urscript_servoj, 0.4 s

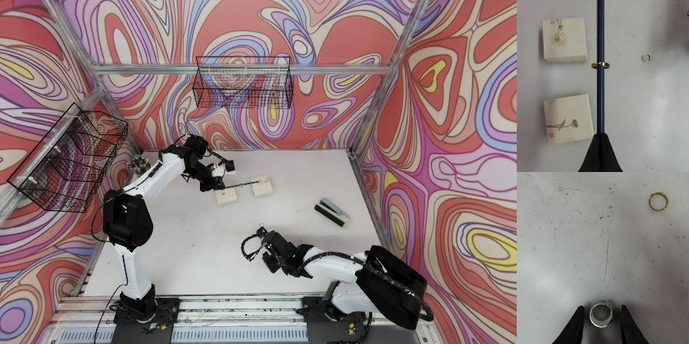R joints 53 75 23 -8 7 11, 182 -103 15, 40 32 -86, 63 -77 1, 35. L joints -20 116 104 -63 29 58, 397 81 157, 7 -53 -84, -99 -16 2, 5. Camera -120 -60 878, 63 0 -77, -1 -100 0
servoj([0.9254, 1.3014, 0.3993, -0.1345, 0.1221, 0.1935]) # right
rq_move(159) # right
servoj([-0.3529, 2.0201, 1.8222, -1.0934, 0.5041, 1.0056]) # left
rq_move(242) # left

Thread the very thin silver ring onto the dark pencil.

servoj([0.9255, 1.3038, 0.3993, -0.1319, 0.1228, 0.1961]) # right
rq_move(233) # right
rq_move(255) # left
